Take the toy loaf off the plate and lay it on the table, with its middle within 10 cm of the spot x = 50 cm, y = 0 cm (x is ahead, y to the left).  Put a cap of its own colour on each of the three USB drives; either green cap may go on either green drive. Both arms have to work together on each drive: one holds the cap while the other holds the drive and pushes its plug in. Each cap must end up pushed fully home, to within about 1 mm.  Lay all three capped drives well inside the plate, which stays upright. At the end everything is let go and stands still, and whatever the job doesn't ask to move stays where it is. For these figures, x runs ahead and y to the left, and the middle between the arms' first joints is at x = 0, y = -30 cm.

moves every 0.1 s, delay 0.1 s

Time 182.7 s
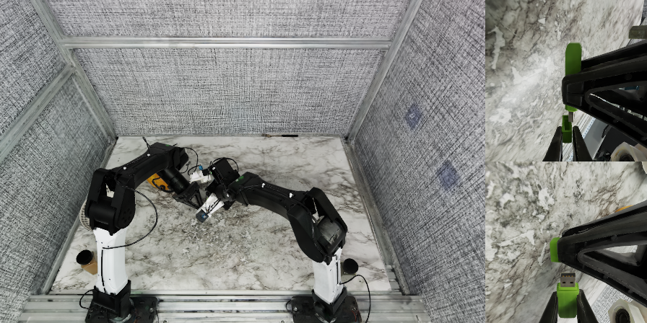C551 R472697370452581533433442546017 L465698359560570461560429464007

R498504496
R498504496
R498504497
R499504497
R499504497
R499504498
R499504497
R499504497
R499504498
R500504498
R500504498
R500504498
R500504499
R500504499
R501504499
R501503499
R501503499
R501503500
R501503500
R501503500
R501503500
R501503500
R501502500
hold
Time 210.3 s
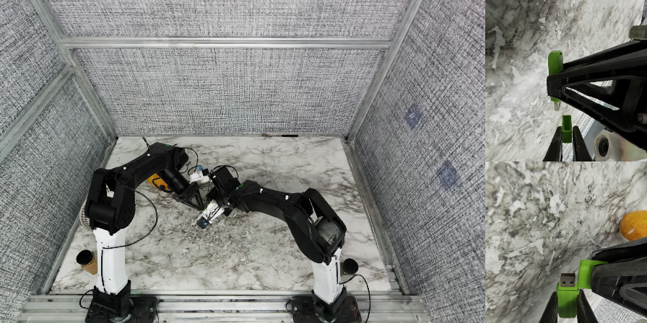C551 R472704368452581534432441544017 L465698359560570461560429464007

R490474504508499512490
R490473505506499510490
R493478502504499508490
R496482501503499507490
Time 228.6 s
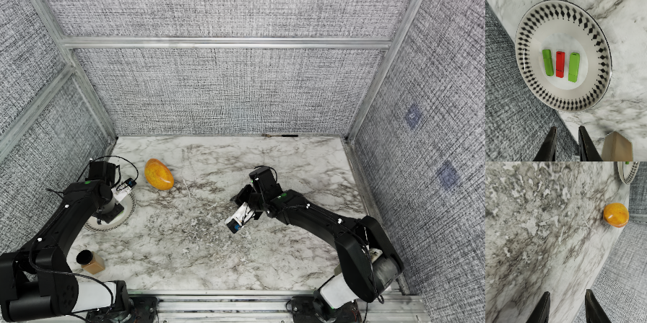C551 R494690360439570536442429539033 L385691353460588525573548451019

L501490500
L501493501
L500496501
hold
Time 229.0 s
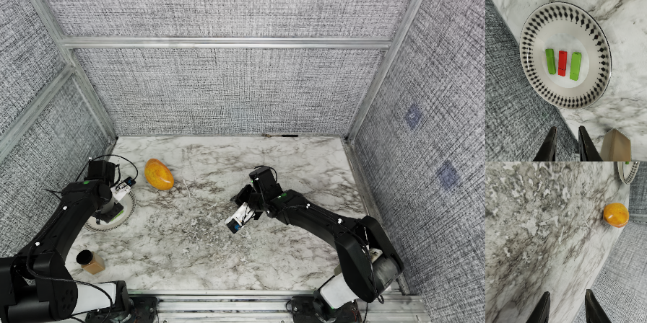C551 R494690360439570536442429539033 L385689353459587527573549452019

hold
hold
hold
hold
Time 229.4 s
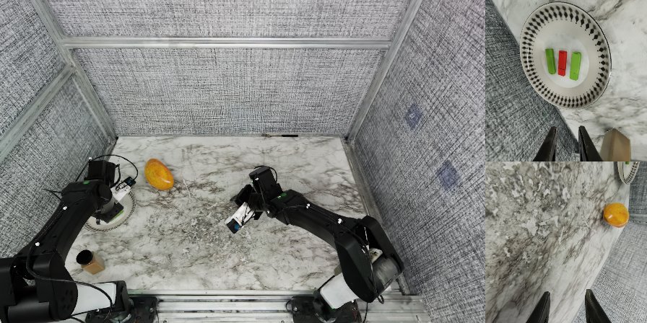C551 R494690360439570536442429539033 L385688353459587527573549452019

hold
hold
hold
hold
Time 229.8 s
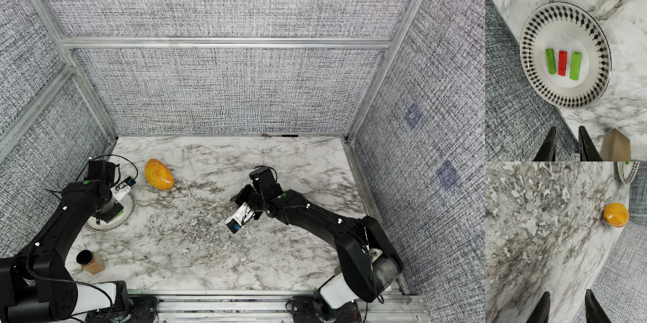C551 R494690360439570536442429539033 L385688353459587527573549452019

hold
hold
hold
hold
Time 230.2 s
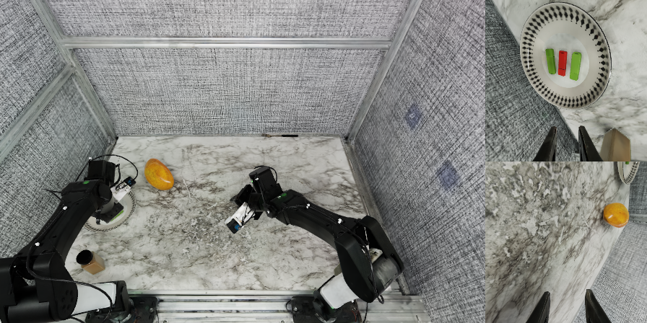C551 R494690360439570536442429539033 L385688353459587527573549452019

done
